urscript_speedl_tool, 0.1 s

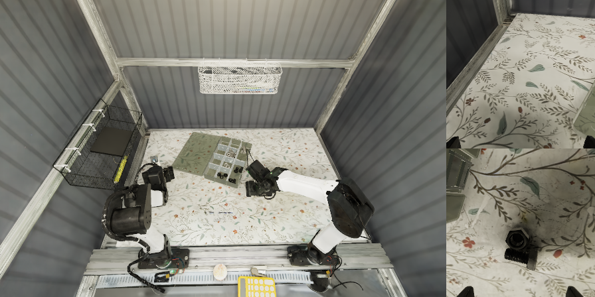R 156 817 400, -13 96 27, 99 11 7, 69. L -332 797 512, -35 42 84, 93 9 34, 94. Camera 877, 0 77 64, 100 0 0

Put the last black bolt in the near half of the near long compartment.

speedl(in_tool([0.000, 0.000, 0.000, 0.00, 0.00, 0.00]), a=5) # right
rq_move(65) # right
speedl(in_tool([0.000, 0.000, 0.000, 0.00, 0.00, 0.00]), a=5) # left
rq_move(0) # left
